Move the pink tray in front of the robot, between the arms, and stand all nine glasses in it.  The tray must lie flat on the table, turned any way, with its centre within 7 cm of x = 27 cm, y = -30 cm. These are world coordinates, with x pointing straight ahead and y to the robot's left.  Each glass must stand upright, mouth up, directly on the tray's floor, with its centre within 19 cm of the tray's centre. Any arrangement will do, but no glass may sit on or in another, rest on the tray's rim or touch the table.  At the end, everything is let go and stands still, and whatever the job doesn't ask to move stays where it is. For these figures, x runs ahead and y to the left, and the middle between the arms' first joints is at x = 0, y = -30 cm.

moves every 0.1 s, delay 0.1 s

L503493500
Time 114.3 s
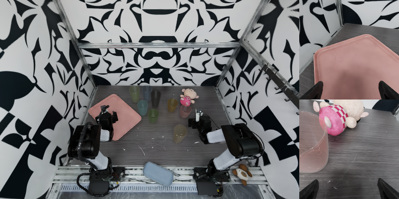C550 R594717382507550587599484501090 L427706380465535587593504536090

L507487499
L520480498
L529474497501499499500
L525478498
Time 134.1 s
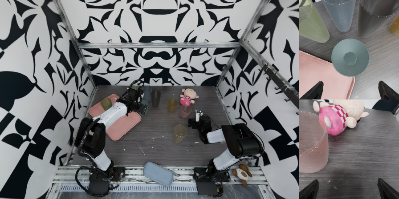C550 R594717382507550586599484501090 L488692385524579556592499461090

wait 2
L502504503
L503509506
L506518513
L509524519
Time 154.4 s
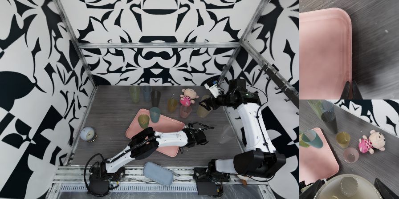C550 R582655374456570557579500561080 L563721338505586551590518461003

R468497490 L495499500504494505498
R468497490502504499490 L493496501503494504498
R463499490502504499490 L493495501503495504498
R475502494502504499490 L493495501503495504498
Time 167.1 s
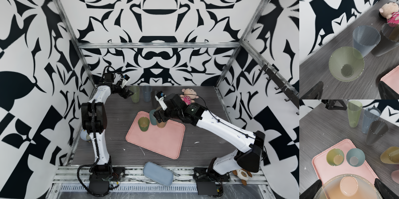C550 R520663359456569557579500561080 L468684419563558551564497424089

L501497511505504498500
L501497511505504497500
L501497510505504497500
L501497509505503498500
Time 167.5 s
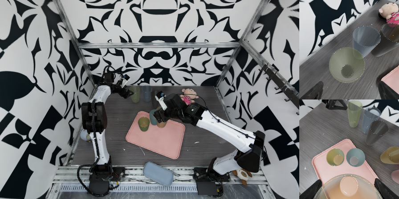C550 R520663359456569557579500561080 L468685420565557551563497423089

L500495507505502499500
L501494506505501499500
L501494504503501500500
L500497502
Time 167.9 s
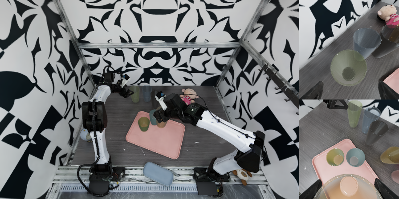C550 R520663359456569557579500561080 L468684422566554551562499421089

hold
L499503499
L499504498
L499504498
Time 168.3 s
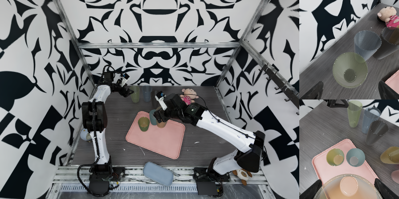C550 R520663359456569557579500561080 L468683422567553552561500421089

L500504498
L500504498
L500504498
L500504498
L500503498
L500503499
L500503499
L500502499
hold
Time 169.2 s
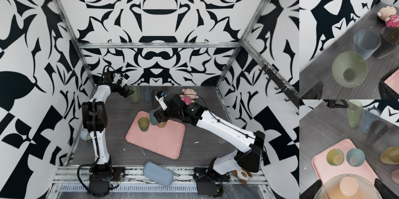C550 R520663359456569557579500561080 L468683422567554552561500421089

hold
R499506500500500500504
R499513500
R497527501
R495534501
R493523502502500502500
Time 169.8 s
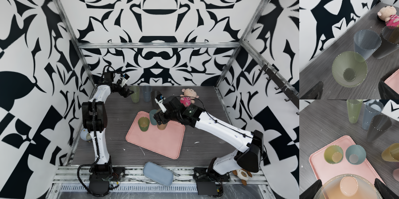C550 R521673358459573555579499561080 L468683422567554552561500421089

R491521503503499504500
R489520505505499506500
R490524504504499505500
R492528503503500504500
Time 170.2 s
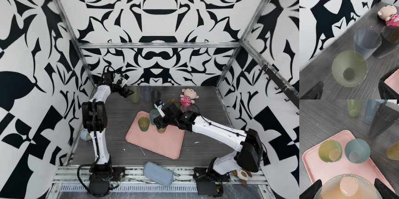C550 R521682358459573555579499561080 L468684422566554551562499421089

R490526504504499505500
R490517504504499505500
R491516503503499504500
R490512504504499505500
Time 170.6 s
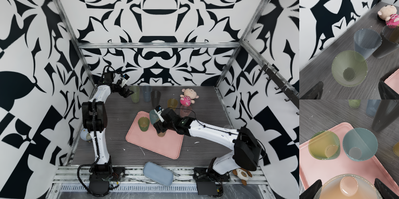C550 R521694358459573555579499561080 L468684422566554551562499421089

R491511504504499505500 L502504503
R493511502503500503500 L504508505
R493502502502500503500 L509518511
R494499502502499502500 L513527517
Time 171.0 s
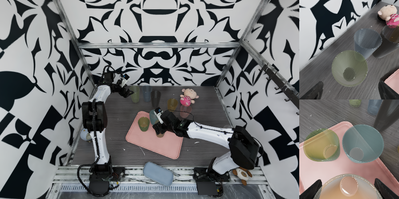C550 R520698359457571556579499561080 L468685422566554552562500421089

R496499501 L520530523
R497498500 L526526527
R497499500 L525512528503499499500
R498499500 L523496529506499499500
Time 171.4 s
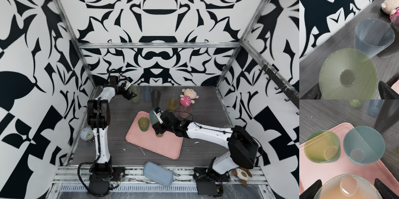C550 R519698359457570556579499561080 L474697426566557548561496421089

R498499500501500501514 L518486524507498499500
R498499500501500501511 L515485519507498499500
R498499499501500501508 L510488514505498499500
R500500499 L505491512504499499500
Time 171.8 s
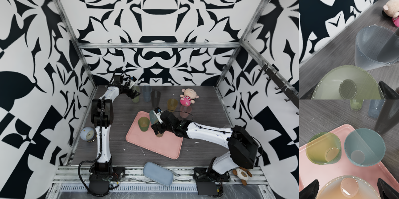C550 R518697359455569557579500562089 L480697430566556550562497421089

R502501499 L503491511504499499500
R503501500 L502492510504499499500
R504495498 L502492509504500499500
R506489496 L502492509504500500500
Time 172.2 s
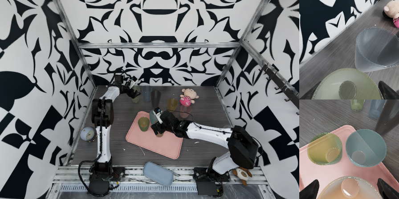C550 R518697359455569557579500562089 L480697431566556550562497422089

R508479494 L502492508504500500494
R509468492 L502494506503500500494
R509457494500502500500 L502497503502500500489
R508450496501505501500 L501498501501500500489
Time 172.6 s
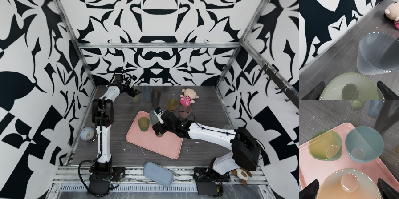C550 R520693357456570556578499562089 L480695433566554552562500422082

R521459505500507500500 L501494497500500500489
R535473511499509500500 L501488493500500500494
R537485512498509499500 L501487491500500500494
R540490515499509499500 L504480482500502500494
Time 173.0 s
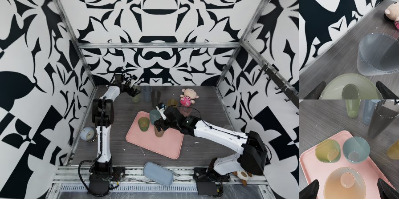C550 R526683360459568560583500556089 L480695433566554552562500422081

R539494514499507499500 L506473473500504500504
R543496516499507499500 L509467465500505500500
R533497511499505499500 L507467470501505499500
R531498509499505499500 L510465467502509499500
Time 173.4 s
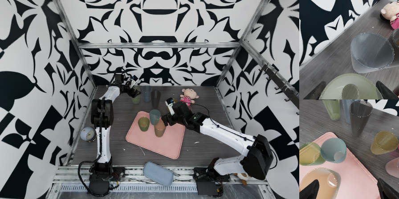C550 R539682367467569565588499547089 L482691427567555550561498421081

R532500509498504500500 L512466462502513499500
R539500512498506500500 L515468453501517500500
R533499510499505500500 L514472458500515499500
R529500509499504500500 L515472457501517499500
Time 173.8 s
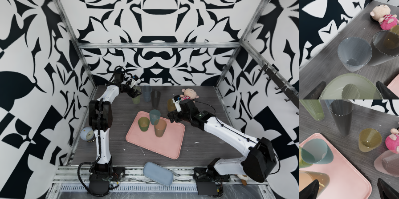C550 R548683371471569566591499541089 L484686421570555545555500416081

R531501510499504500500 L515474454500518498500
R537502514499505500500 L516473449500520498500
R529500511500504501500 L514474456500517498500
R526502510501503501500 L515472455501517498500
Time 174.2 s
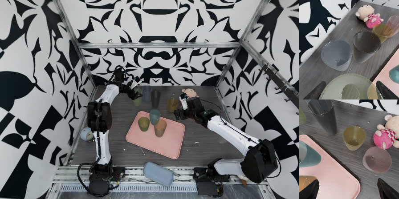C550 R559684376477571567594499533089 L488682413575556535543500410081

R526506512501503501500 L516471453500518498500
R532508516502504501500 L518468448500520497500
R525504514502504501500 L514468457501516496500
R517510512502502501500 L513465457502515496500
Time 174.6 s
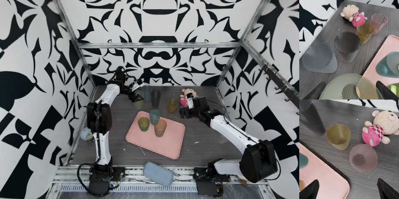C550 R570687379483571568596498526089 L492680404578557523530498405081

R511515510501501502500 L512466458502514496500
R511520509501502502500 L512467458501514496500
R512517509 L513468461501514496500
R509511509502502501500 L510470465501512495500
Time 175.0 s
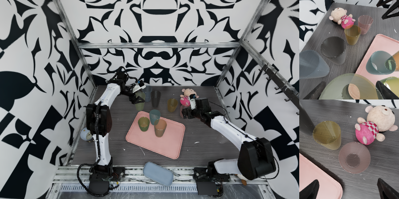C550 R575694381485571569597499522089 L495676395581558514518499402081

R506504509 L507473470501509495500
R503504507 L506475471500507495500
R502506505 L506475473500506495500
R502508503 L506476472500506495500
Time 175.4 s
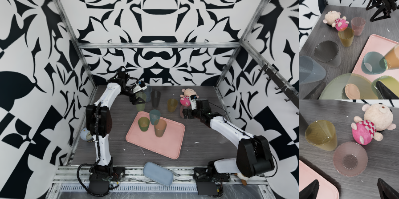C550 R576696383486570570598499521089 L497673392581557511513500401081

R502509503 L506478472499505496500
R502508503500500501500 L506480472498505496500
R501507503 L505482472498505496500
R501505503 L504485475497504496500
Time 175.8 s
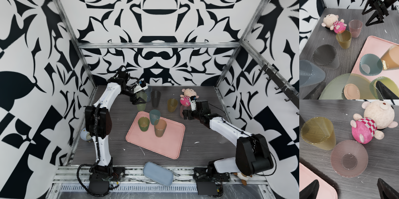C550 R577699383486570570598498521089 L498671390582557510511502401081

R501502502 L502487477497503496500
R501501502 L501488479497503496500
L501489480497503496500
L501488480497503496500
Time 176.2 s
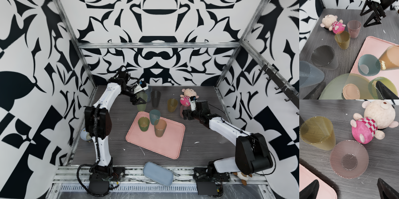C550 R577699384486570570598498521089 L498670389582557510511502401081

L501488480497503496500
L501489483498503496500
L501492489499502497500
L501497495
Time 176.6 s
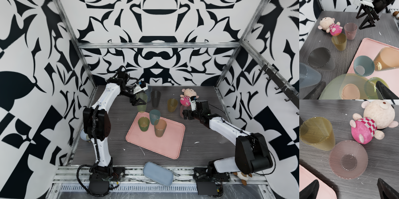C550 R577699384486570570598499521089 L499667384584554507508500400081

L500502498
L500503500
L500503501
L500501502
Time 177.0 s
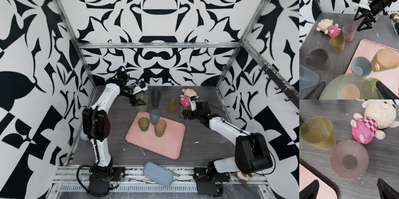C550 R577700384485570570598499521089 L499667384584554506508499400081

L500501502
L500501502
L500501502
L500501502
hold
L500501502
hold
hold
hold
L500501502
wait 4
R500504504 L500508501
R499509507 L500515501
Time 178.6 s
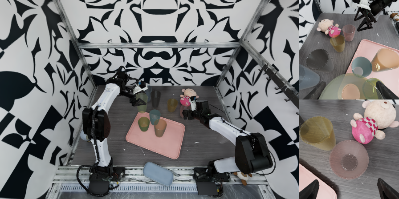C550 R577700384485570570598499521089 L499667384584554507508500400081

R497517514 L500530501
R496521519501501500500 L500541501
R497515517 L500534501
R496510523504501501500 L500533503
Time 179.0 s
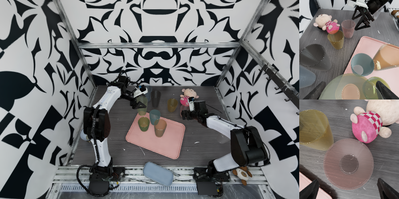C550 R576708387486573567598499521089 L499678383584554505508497400081

R494505530505501501500 L501535505503501500500
R495502528504501501500 L501530504
R494495530505501501500 L501530504
R494487531506501501500 L501530503
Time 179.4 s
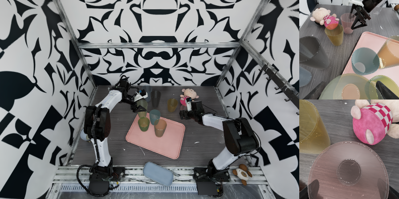C550 R575714392486573567598499521089 L499686384584554506508499400081

R494486530506501501500 L500529501
R495489525504501501500 L500526501
R497491516503501501500 L501517501
R498491511 L500511501
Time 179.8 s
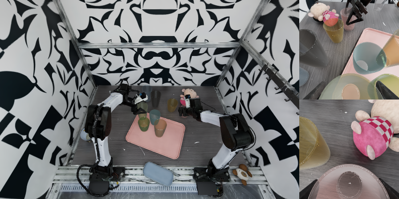C550 R574713399486571569598500521089 L499692385584554506508499400081

R499491508 L500508499
R499491507 L500508498
R499491507 L500508497
R499492506 L500508497
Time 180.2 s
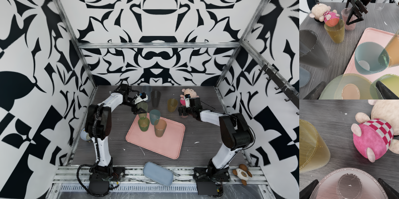C550 R573712400485570569598500521089 L499692385584554507508501400081

R500495504501501500494 L500507497499500500514
R501498502501501500494 L500505498499500500509
R501499500500500500489 L500503499500500500507
R500500499500500500489
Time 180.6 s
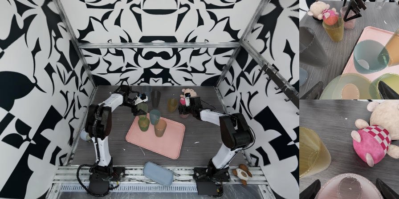C550 R573711401485569571598499521081 L499694385584554506508500400089

R501494496500500500489
R501488493500500500489
R501475485500499500494 L499495499
R500463476500498500494 L497490499
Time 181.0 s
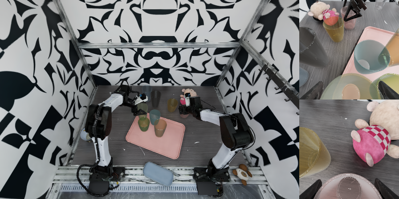C550 R574710400486570570598499521081 L499694385584554507508500400090

R499462478501498500494 L497489499
R495466472501494500504 L500483500
R492475465498491499500 L504476501
R488479458497488499500 L506470503
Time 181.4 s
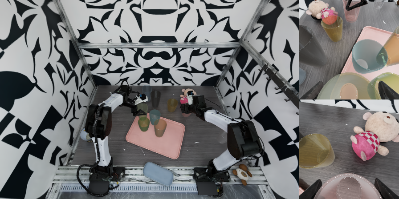C550 R574698395485568572598499522081 L499693384584554505507498400090

R481484452497485499500 L514468503501496500500
R477492449497484499500 L521467503500492501500
R475499448496483499500 L524466504500488502500
R474505448496483499500 L527464509501484503500
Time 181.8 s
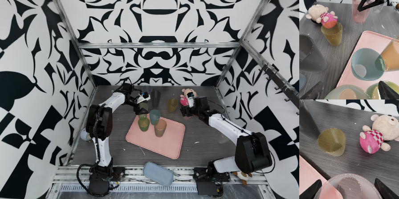C550 R570692385478568570595499531081 L504689383584554505508496400090

R474506450497483500500 L527465513502480503500
R473508451498483500500 L528469515502478504500
R473510452499484500500 L528473517502476503500
R473512453499484500500 L527475519502475503500
